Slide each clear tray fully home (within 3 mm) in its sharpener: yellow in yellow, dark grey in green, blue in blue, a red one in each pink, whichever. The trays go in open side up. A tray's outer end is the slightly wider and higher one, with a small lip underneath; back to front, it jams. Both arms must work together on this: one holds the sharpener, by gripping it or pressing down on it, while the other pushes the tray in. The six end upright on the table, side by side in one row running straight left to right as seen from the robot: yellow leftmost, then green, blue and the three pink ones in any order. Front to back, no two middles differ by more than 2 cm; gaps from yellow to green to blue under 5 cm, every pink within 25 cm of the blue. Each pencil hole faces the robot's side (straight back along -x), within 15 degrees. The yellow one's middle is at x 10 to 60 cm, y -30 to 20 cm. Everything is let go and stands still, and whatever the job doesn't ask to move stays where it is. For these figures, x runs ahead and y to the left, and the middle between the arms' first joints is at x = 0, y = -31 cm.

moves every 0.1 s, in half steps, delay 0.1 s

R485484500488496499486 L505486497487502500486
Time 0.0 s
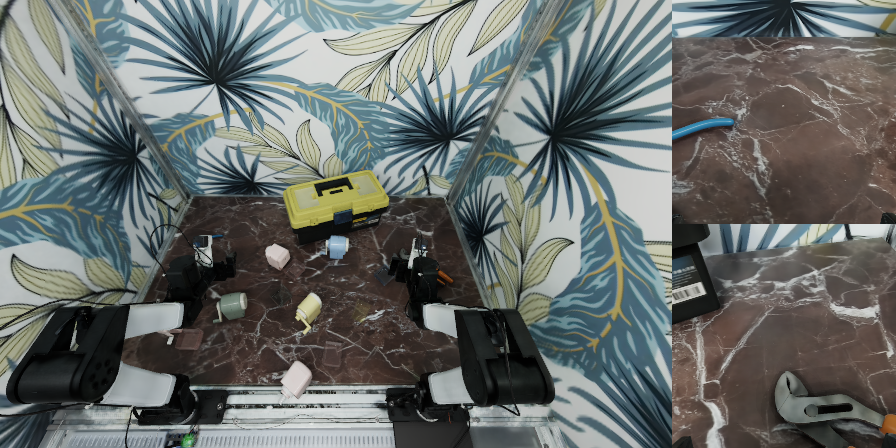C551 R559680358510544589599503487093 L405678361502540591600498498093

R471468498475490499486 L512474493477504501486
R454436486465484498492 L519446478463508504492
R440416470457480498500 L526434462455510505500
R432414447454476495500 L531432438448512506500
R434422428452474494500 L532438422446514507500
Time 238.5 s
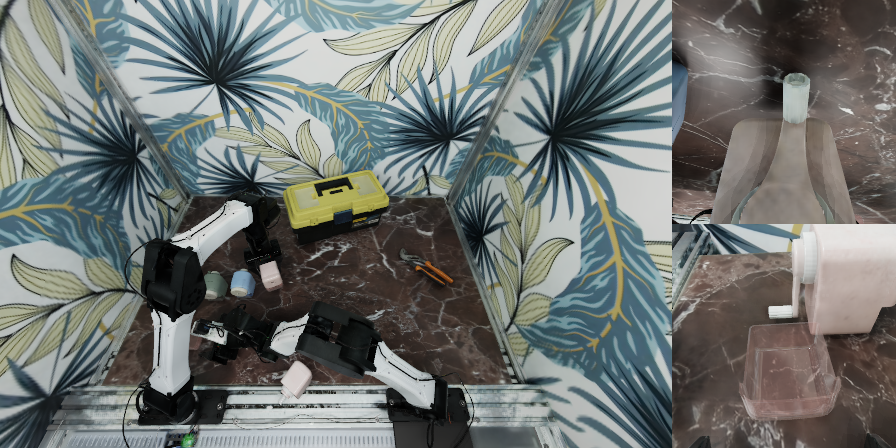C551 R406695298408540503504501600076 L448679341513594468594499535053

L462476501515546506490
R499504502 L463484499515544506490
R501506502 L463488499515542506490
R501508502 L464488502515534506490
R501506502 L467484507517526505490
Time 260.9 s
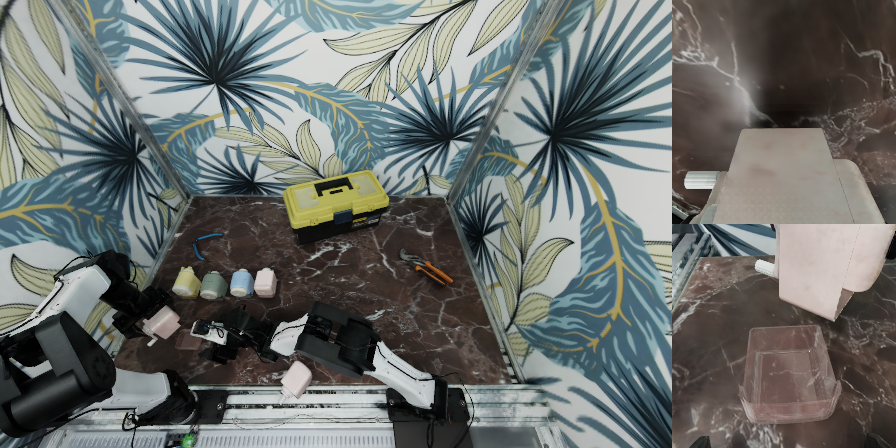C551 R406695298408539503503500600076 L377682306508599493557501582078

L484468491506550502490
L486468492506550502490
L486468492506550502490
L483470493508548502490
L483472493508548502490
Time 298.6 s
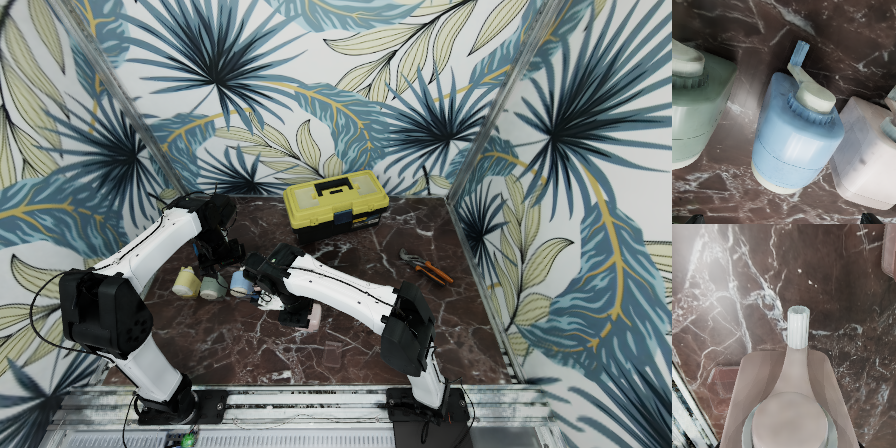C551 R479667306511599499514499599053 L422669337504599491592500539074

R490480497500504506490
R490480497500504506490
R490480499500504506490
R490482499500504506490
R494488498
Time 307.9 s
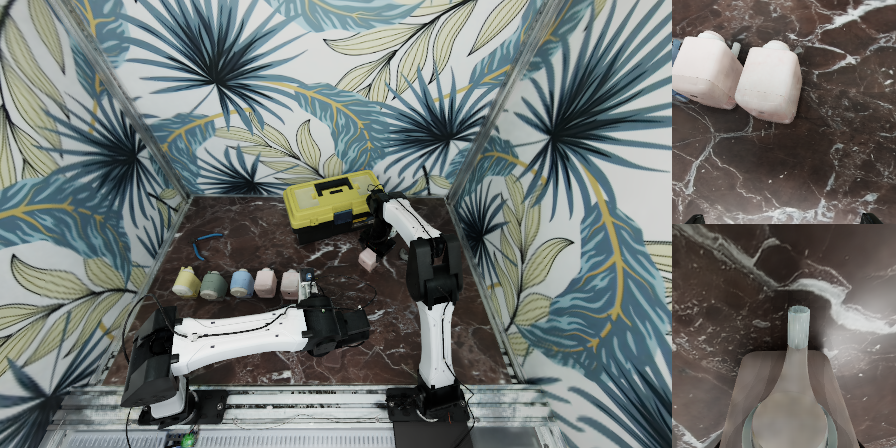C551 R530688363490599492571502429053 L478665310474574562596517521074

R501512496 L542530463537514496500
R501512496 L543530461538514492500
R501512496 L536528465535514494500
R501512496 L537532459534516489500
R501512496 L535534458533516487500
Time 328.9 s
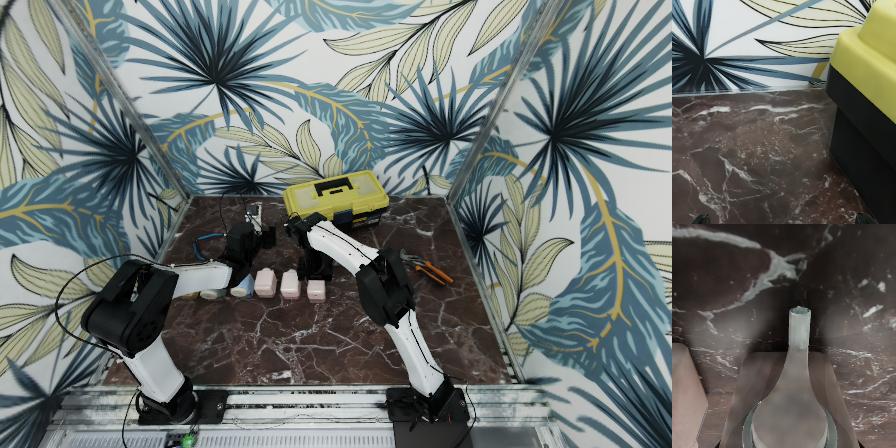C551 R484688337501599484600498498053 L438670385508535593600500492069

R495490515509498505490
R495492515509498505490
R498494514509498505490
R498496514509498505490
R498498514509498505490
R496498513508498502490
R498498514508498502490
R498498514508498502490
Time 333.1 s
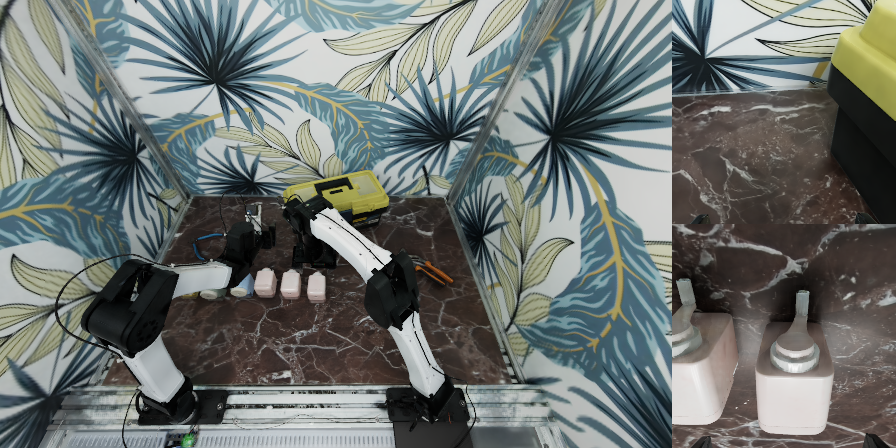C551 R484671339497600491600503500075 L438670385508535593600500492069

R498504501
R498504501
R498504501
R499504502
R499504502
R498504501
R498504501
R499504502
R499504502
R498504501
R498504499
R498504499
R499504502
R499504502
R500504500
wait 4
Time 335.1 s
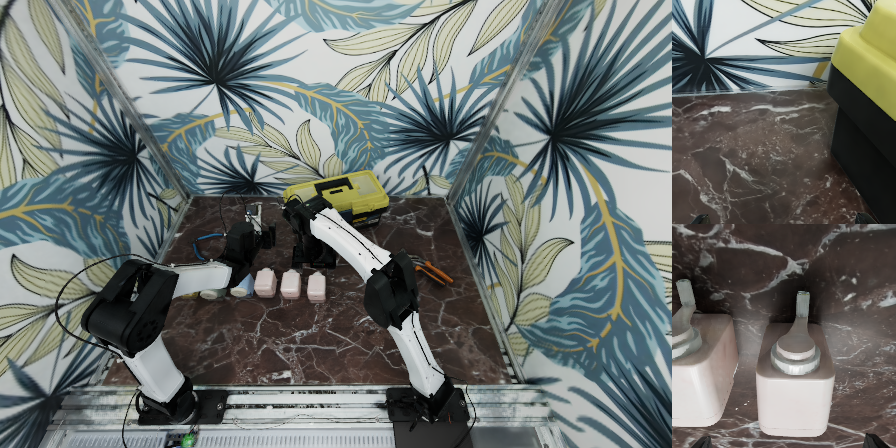C551 R483672339497600491600503500075 L438670385508535593600500492069

done
